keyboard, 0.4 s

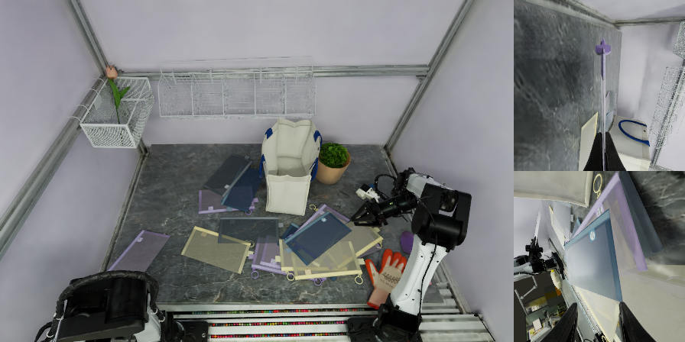R 352 817 440, -83 55 -11, 55 83 5, 41. L -382 802 235, -2 34 94, 1 -94 34, 3. Camera 900, 0 78 63, 100 0 0

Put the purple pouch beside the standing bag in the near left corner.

R> a1 L> x3
